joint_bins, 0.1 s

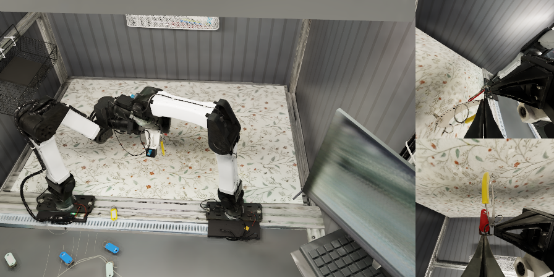R joints 69 97 93 -79 37 -106, 208 -36 219, 60 -11 -79, 13 99 -4, 1. L joints -31 93 33 60 66 -39, 224 -7 195, -12 -99 -1, -77 9 63, 2. Camera -612 -248 1045, 68 4 -73, 6 -100 0

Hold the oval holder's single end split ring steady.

128 128 128 128 128 128 0 128 128 128 128 128 128 0
